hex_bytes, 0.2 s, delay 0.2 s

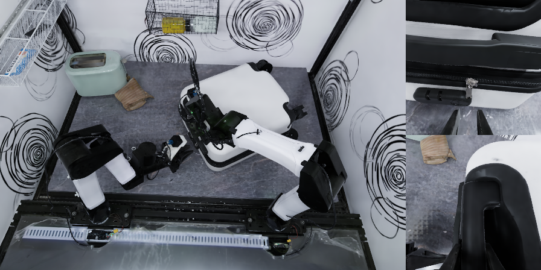R -12 695 473, -30 71 63, 89 -2 45, 28. L -42 807 411, 83 25 49, 51 -1 -86, 20. Camera 894, 1 86 51, 100 -2 0

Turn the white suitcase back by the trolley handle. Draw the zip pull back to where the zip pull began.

8078058097FE7F8805CD87FA7F68357DC805807C83
